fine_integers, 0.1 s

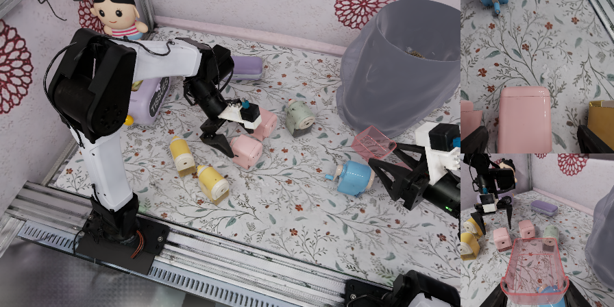R 216 -194 224, 60 75 -28, 79 -62 0, 54. L 266 101 89, -24 -62 -75, -95 32 3, 83. Camera -134 -5 695, 50 16 -85, 28 -96 -2
21574,-19386,22400,-19433,-9475,-14684,5363,26589,10093,8927,14606,-20092,5161,8263

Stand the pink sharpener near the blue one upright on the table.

21580,-19398,22398,-19427,-9482,-14679,3298,27098,9104,5409,14928,-19959,5500,8374
